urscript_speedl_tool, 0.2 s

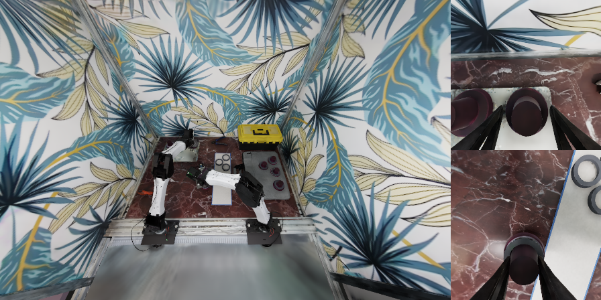R -124 821 362, -8 93 36, 96 -2 27, 40. L -268 838 733, 0 74 67, 100 1 -1, 70. Camera 888, 1 79 62, 100 -2 0

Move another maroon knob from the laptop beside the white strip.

speedl(in_tool([0.011, 0.078, -0.059, 0.05, 0.04, 0.04]), a=5) # right
rq_move(255) # right
speedl(in_tool([-0.019, -0.001, 0.015, -0.02, -0.02, -0.01]), a=5) # left
rq_move(79) # left
